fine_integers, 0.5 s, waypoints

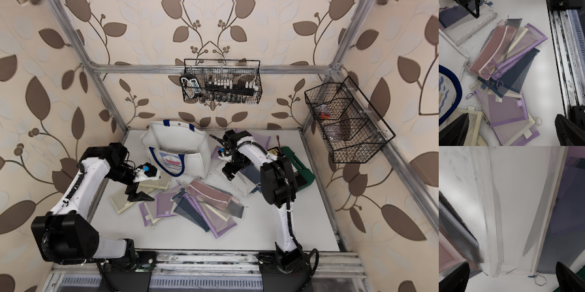R 372 -129 81, -3 -1 -100, 70 -71 -2, 92. L 222 208 216, -2 -66 -75, -100 2 1, 93. Camera -122 -57 896, 63 1 -78, 1 -100 -1
37153,-12923,8118,-28998,-11956,464,9237,22227,20764,21607,17816,-18062,6695,9322

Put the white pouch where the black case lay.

37703,-12870,1781,-29152,-11563,214,9360,22204,20736,21630,17805,-18048,6712,9360
